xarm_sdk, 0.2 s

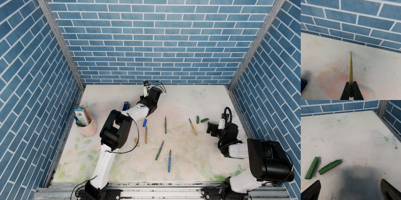R 373 -353 61, 88 -12 -46, -14 -99 -1, 92. L 572 77 114, 88 15 -45, 22 -97 9, 6. Camera -120 73 888, 64 -2 -77, -1 -100 1
right.set_servo_cartesian([372.6, -353.2, 60.9, -179.0, -62.7, -9.0])
right.set_gripper_position(850)
left.set_servo_cartesian([572.2, 76.9, 113.6, 169.0, -62.5, 22.4])
left.set_gripper_position(51)

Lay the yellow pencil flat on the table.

right.set_servo_cartesian([372.7, -353.2, 61.0, -179.0, -62.7, -9.0])
left.set_servo_cartesian([547.6, 77.7, 33.1, 179.8, -49.6, 11.8])
left.set_gripper_position(0)
